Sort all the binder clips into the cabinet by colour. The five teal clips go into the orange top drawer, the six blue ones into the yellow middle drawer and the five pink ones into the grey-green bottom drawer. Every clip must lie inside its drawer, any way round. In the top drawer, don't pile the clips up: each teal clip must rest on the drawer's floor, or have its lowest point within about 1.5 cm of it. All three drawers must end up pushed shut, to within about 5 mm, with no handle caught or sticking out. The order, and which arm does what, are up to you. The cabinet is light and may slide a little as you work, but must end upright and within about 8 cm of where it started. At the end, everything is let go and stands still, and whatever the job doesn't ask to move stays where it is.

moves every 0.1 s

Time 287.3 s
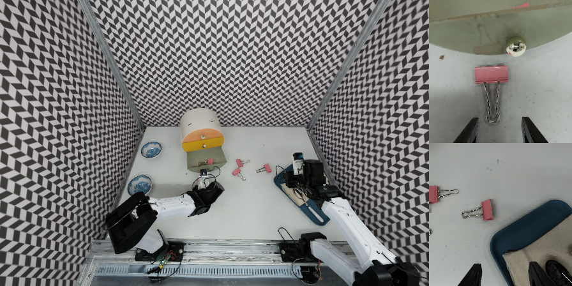C551 R588683352493571570600501510046 L488707348497567574600500505040

L489507508504496501500
L489505506504497501500
L491502505503497501500
L490500503503498502500
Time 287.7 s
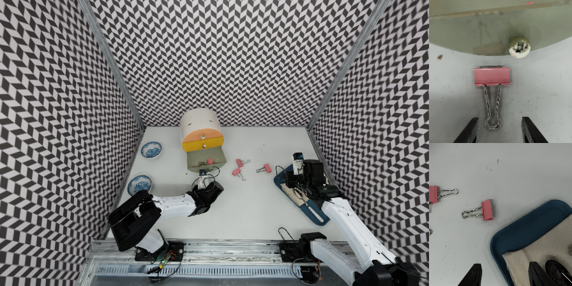C551 R588683352493571570600501510046 L488709350496566575600498506040

L490500503503498502500
L490500502503498502500
L490500502502498503500
L489501501502498503500
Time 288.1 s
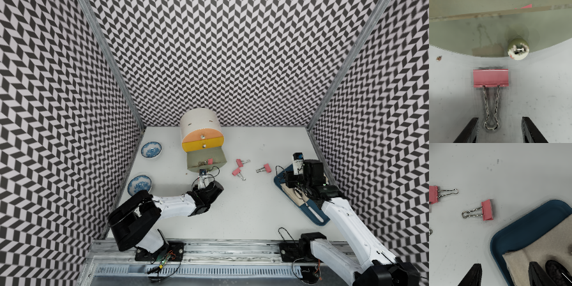C551 R588683352493571570600501510046 L488709350497566575600497507040

L489501501502498503500
L489501501502498503500
L489501501502498503500
L489501501502498503500
L490500501502498503500
L493498502502498502500
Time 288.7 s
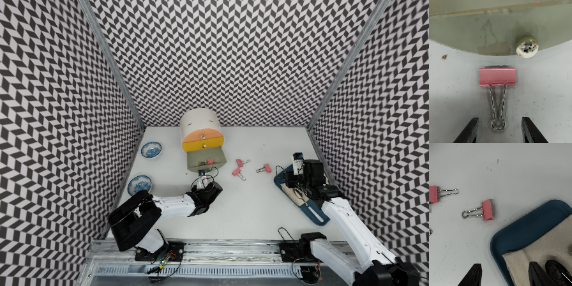C551 R588683352493571570600501510046 L486710350495566575600499508040

L497497502
L498497501
L499498501
L499498501
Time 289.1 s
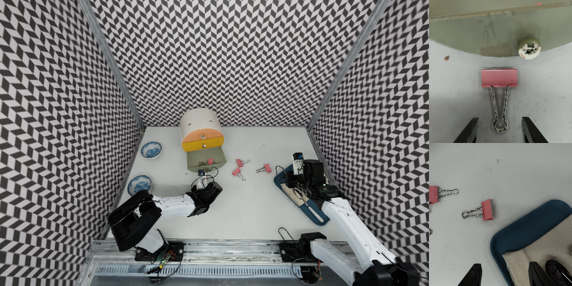C551 R588683352493571570600501510046 L485709350494565576600500508040

L499498501
L499498501
L499498501
L499498501
L499498501
hold
L499508509
L498518517
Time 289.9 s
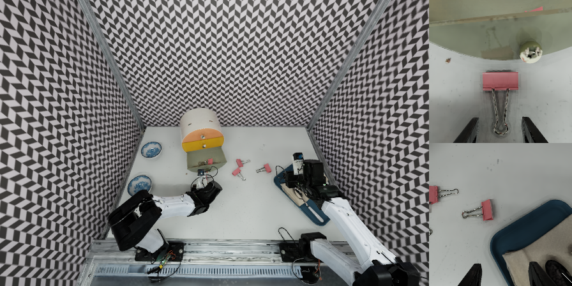C551 R588683352493571570600501510046 L484710352492564577600500510040

L498527520
L501529518
L508520513500503497500
L511511510501504496500
